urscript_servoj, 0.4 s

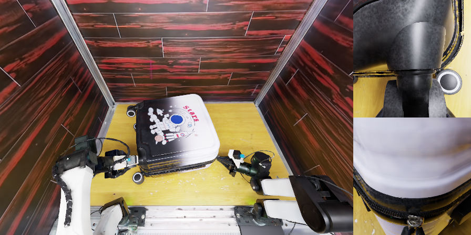R joints 0 80 3 56 -60 -18, 234 -159 108, 46 86 -19, 88 -47 -1, 8. L joints 22 55 54 -76 34 105, 186 280 194, 37 -44 -82, -93 -14 -35, 52. Camera -46 58 797, 63 0 -78, 0 -100 -1
servoj([0.0011, 1.4013, 0.0600, 0.9700, -1.0395, -0.3185]) # right
rq_move(233) # right
servoj([0.3896, 0.9653, 0.9376, -1.3265, 0.5867, 1.8408]) # left
rq_move(114) # left

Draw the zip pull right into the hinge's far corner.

servoj([0.0023, 1.3979, 0.0508, 0.9816, -1.0142, -0.2952]) # right
rq_move(245) # right
servoj([0.3908, 0.9651, 0.9433, -1.3137, 0.5731, 1.8342]) # left
rq_move(219) # left
